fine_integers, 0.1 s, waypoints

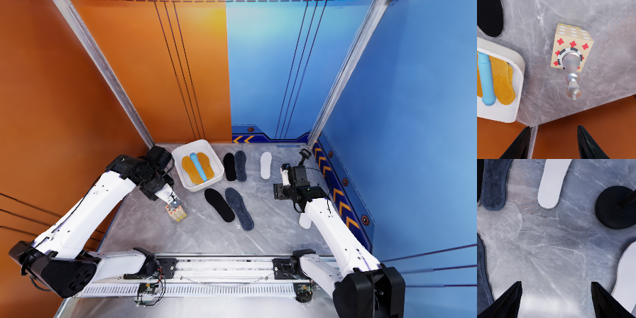R 294 -269 152, 56 5 -83, 10 -100 0, 68. L 251 254 225, 25 17 -95, -77 63 -9, 49. Camera -61 -64 788, 65 0 -76, 0 -100 -1
29424,-26878,15206,-29764,-1468,-9126,6779,25148,25413,22482,-12285,25570,572,4946

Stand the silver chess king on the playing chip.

29504,-26927,15205,-29764,-1426,-9036,6814,25794,25998,23020,-11990,25761,868,4942
